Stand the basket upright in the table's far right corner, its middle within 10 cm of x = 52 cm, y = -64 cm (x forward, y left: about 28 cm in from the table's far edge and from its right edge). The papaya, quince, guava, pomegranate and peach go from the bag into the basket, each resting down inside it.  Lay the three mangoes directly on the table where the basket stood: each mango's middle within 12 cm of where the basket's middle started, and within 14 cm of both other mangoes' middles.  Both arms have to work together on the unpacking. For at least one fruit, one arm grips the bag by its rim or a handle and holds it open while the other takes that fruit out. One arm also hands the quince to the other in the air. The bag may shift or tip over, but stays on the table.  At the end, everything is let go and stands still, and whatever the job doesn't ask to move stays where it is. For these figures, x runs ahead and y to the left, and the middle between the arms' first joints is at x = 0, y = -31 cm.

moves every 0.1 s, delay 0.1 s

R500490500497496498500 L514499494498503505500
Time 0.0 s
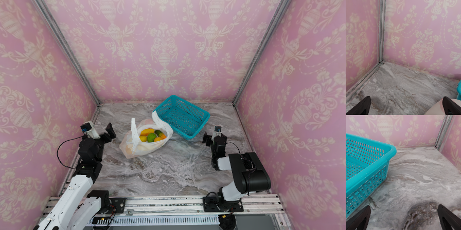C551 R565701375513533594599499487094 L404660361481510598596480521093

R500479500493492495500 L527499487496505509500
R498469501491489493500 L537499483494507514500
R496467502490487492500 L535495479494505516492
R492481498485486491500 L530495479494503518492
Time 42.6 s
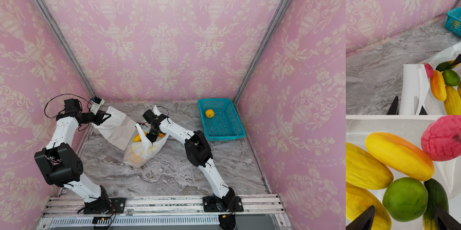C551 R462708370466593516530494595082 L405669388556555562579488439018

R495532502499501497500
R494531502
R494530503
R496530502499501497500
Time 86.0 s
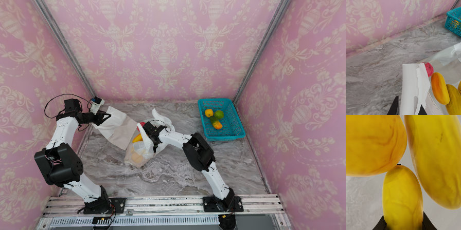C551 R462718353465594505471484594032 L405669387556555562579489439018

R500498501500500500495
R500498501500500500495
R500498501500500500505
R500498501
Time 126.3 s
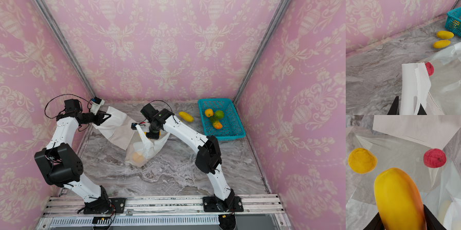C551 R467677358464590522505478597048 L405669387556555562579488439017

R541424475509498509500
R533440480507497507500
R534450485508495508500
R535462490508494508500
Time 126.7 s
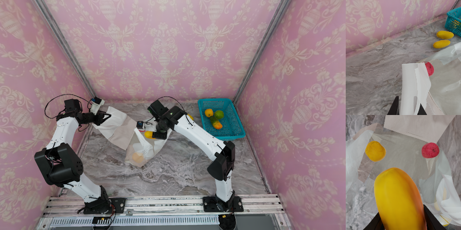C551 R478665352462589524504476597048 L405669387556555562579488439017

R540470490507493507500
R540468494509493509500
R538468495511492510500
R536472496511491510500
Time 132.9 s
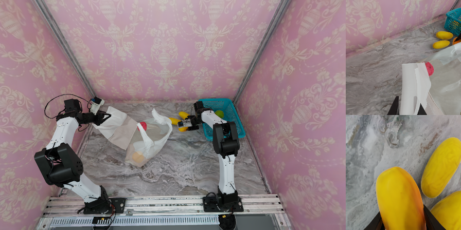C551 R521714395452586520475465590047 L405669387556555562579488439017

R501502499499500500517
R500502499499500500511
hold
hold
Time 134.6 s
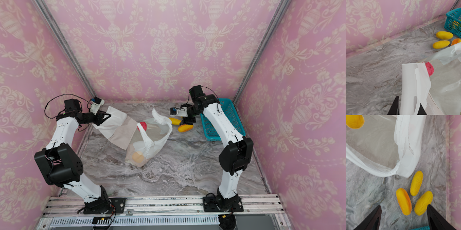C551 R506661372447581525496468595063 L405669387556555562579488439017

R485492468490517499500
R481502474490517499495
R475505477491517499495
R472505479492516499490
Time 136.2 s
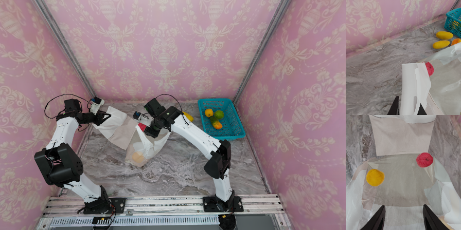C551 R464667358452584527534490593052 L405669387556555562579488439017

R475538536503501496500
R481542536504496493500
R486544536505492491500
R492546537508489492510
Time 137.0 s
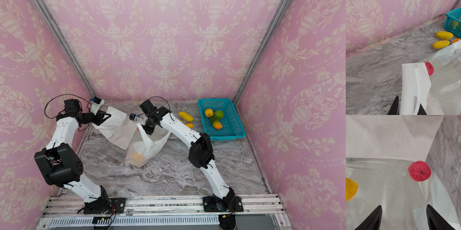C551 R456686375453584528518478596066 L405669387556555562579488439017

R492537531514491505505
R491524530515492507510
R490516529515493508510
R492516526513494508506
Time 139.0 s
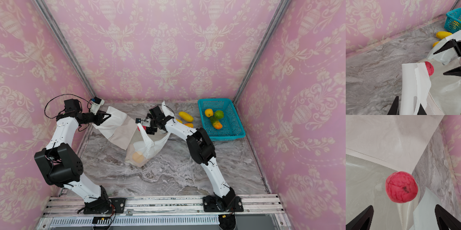C551 R453702390437568537506457590086 L405668387556555562578488439017

R504507502
R503501502
R501499502
R500498501
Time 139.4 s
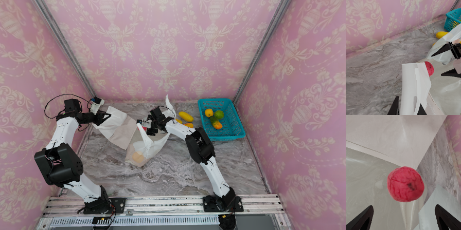C551 R454704390438569537506457590086 L405668388556554562578488439017

R499498500
hold
R499498500
R499498499
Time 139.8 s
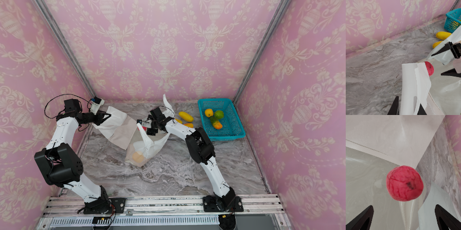C551 R454704391438569537506457590086 L405668387556555562578488439017

R499498499
R498498499
R499498500
R499498500
R500498500
R499498500
R499498500
R499498500
R500498501
R497501496
R494505492499500499500
R493508494
R491510496
R483520504
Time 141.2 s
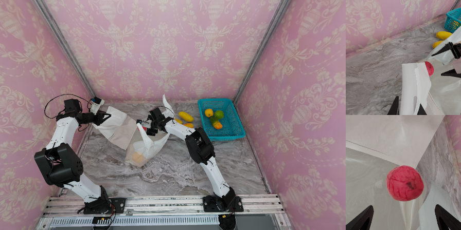C551 R453705390439570537507458590086 L405669387556555562579488439017

R476528511
R472534513
R480529507
R488520504 L505499500
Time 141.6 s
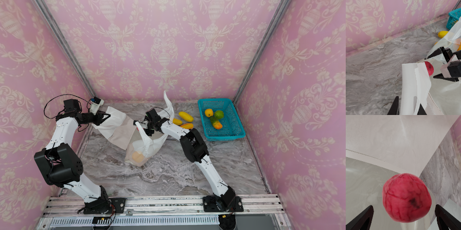C551 R445714394438570537506458590086 L404669387555556563580488441017

R496507501 L505499500
R501504500 L504499500
R502504500500501499495 L503499500
R502504500500501499495 L502499500
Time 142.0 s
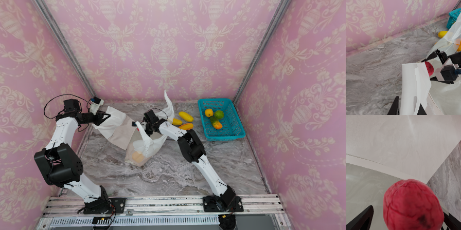C551 R444714394438570536506458591084 L404669388555556563580488441017

R501504500500501499490 L502499500
R501504500500500499490
R501505499499500499490
R501505498499500499490
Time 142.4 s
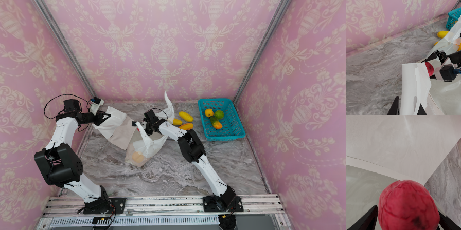C551 R444714395439569538507457590071 L404669387555555562579488440017

R501505498499500499490
R501505498499500499490
R501505498499500499490
R501505498499500499490
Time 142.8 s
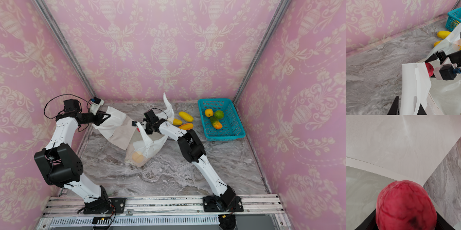C551 R444714395439569538507457590061 L404669387555555562579488440017

R501505498499500499490
R501505498499500499495
R501505498499500499495
R501505498499500499495 L500499501500500500530
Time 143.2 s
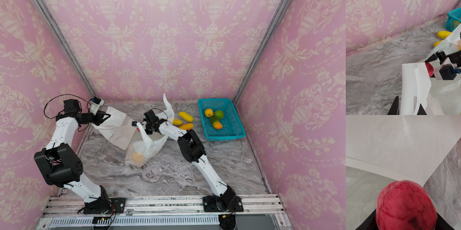C551 R444714395439569538507457590061 L404669387555555562579488440017

R501505498499500499505 L500499501500500500530
R501503499 L499501500499499501518
R500502499 L497503500
R500502499 L497503500498498502500
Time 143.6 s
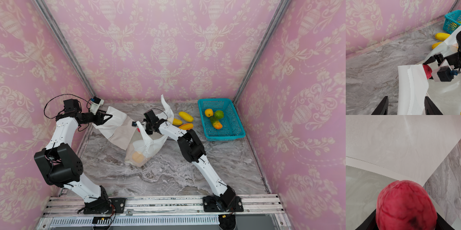C551 R445715394439570537507458590061 L405668387557553562578488439046

R500500500 L500500500500500500500
hold
hold
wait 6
R499501500 L499502500499499501500
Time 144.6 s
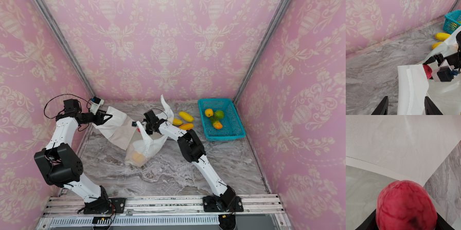C551 R445715394439570537506458590061 L405668387557553562578488439046

R499502499 L497503500498498502500
R499502499 L493494489495497502500
L489485478493496502500
L486475468491496503500
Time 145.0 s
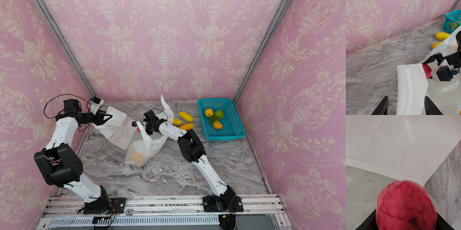C551 R445715394439570537506458590061 L405667386557555561578486439046

L486476470493496503500
L494483463486494503500
L504493457479493502500
L510498451473491503495
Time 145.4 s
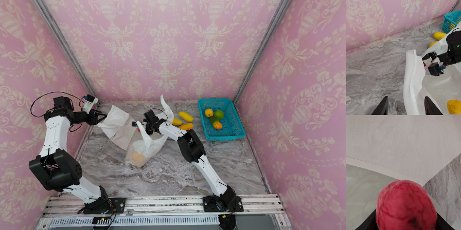C551 R445715394440570537507458590061 L402659377553561559581483444046

L512498448472489503495
L514499448473488503492
L513501452475488502494
L508503459478488502500
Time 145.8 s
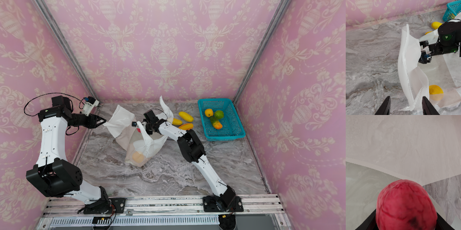C551 R444715394439570538507457590061 L407655364547573550586475455037

L505503466481489502500
L503503472484491502500
L503502476486492502500
L502501480489493501500
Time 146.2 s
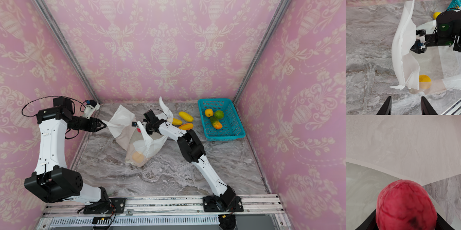C551 R444715394439570538507457590061 L409655357543580542589471465037

L502501482490494501500
L501500483491495501500
L502500484492496502500
L502500485493496502500
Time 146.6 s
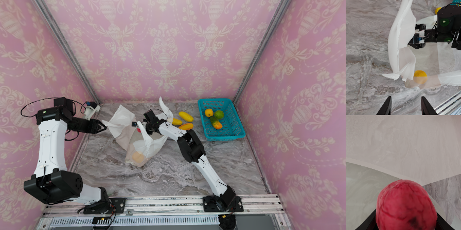C551 R444715394439570538507457590061 L410655353542582539590468471037

L501500486493496502500
L500500489494496502500
L498501492495497502500
L498501493496498502500
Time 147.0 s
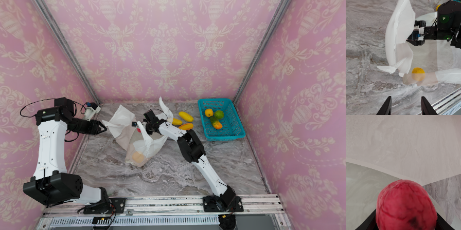C551 R444715394439570538507457590061 L411655351541584537591468473037

L498501494497498502500
L498501495497498501500
L498501496
L499500497
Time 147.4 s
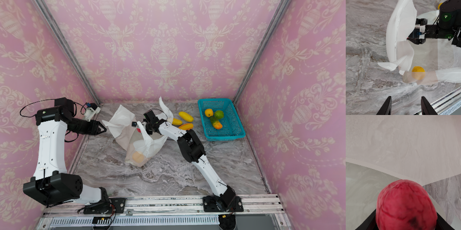C551 R444715394439570538507457590061 L411655350539585536591468475037

hold
hold
hold
hold
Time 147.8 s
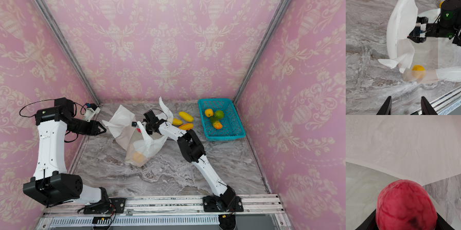C551 R444715394439570538507457590061 L411655349539585535592468476037

hold
L515503502499500500500
L530505503497499500500
L540507504496498500500
L541511504495495500500
L538514507494493500500
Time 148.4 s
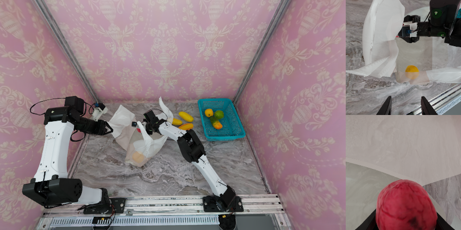C551 R444715394439570538507457590061 L423655349540586531591468474037

L537514509494492500500
L533520515493491503500
L530527519493490505500
L528535524491490507500
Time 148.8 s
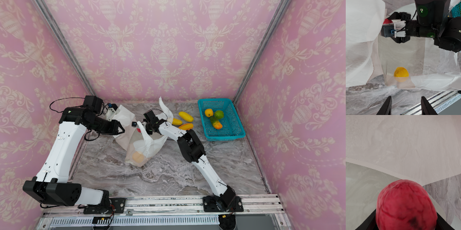C551 R444715394439570538507457590061 L437657350538588528592468478037

L516545526491490510500
L506550527492490512500
L498552525493491514500
L496553516494492515509
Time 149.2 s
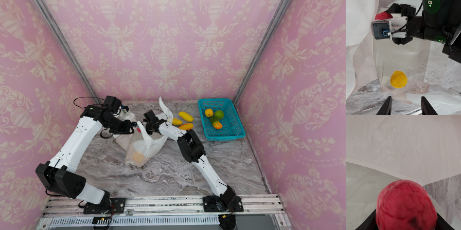C551 R444715394439570538507457590061 L442669355528594522596475487037

L495555507494493515509
L496556500493494516506
L497550490494495515521
L498545483494495514521
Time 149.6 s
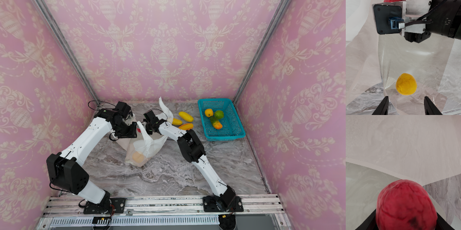C551 R444715394439570538507457590061 L442683355514598516599488492054

L498539477494496512511
L497528482497496509500
L499521487499496507524
L501517490501497505524
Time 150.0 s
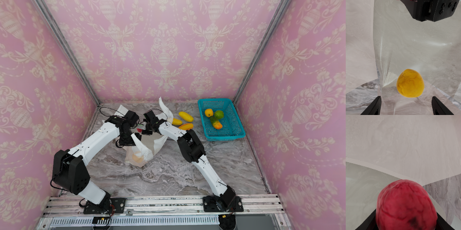C551 R444715394439570538507457590061 L443693347504599509600496494076

L502516491501498504513
L502516491500498503500
L500514493500498503500
L500513494500498503500
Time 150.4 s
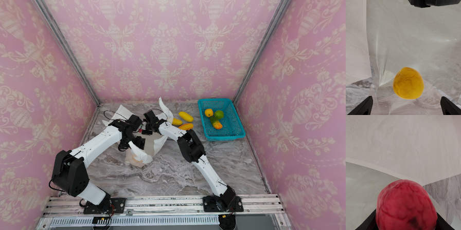C551 R444715394439570538507457590061 L445697345503600509600498495088

L500513493500499503500
L500513492499499503500
L499513492499499503500
L498510493499499503500
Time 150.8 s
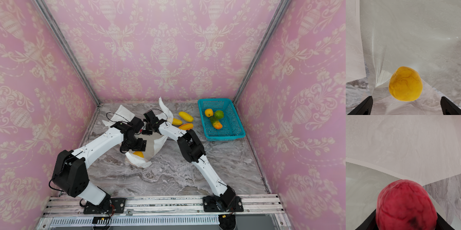C551 R444715394439570538507457590061 L446699344502600509600499495088

L497509495
L496507495
L496507496
L495507496
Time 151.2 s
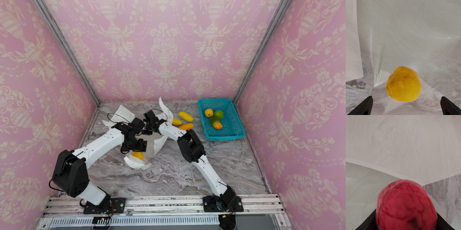C551 R444715394439570538507457590061 L447699343502600510600499496088

L495507495
L496506496
L496505495
L498503496
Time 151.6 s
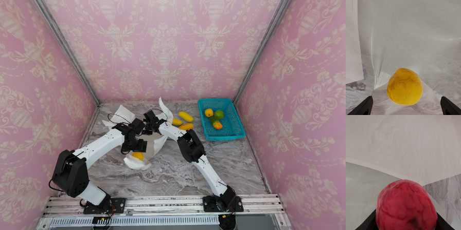C551 R444715394439570538507457590061 L446700344500599511600500496088

L498502496
L499501496
L499501496
L499501497
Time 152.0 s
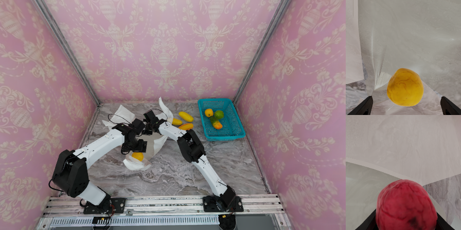C551 R444715394439570537507457590061 L446701343500599511600500496088

L499501497
L499501497
L500501498
hold
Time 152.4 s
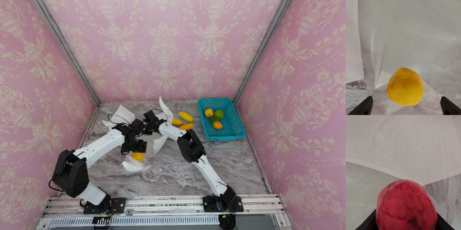C551 R444715394439570537506458590061 L446701343499600510600501496088

hold
hold
hold
hold
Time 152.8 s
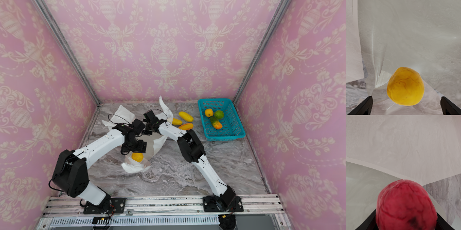C551 R444715394439570537506458590061 L446701343499600510600501496088

hold
L500515499
L499530497
L498542496
R501500502 L500541500
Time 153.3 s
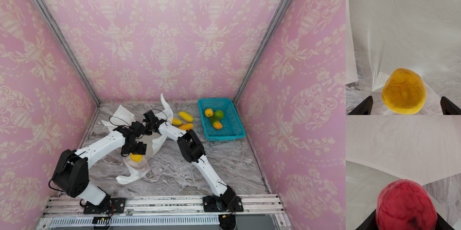C551 R444715394438570537506458590061 L443710338497600504600503496088

R502500502 L504535508504500498500
R500500500 L500500500500500500500
R500500500
hold
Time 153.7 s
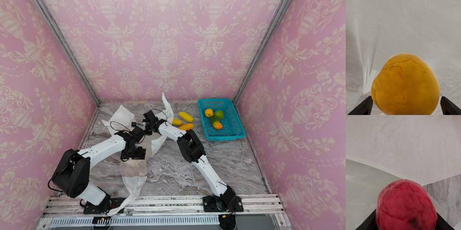C551 R444715394438570537506458590061 L443711336498600504600502496088

L501501502
L501500502
L501500502
L501500502
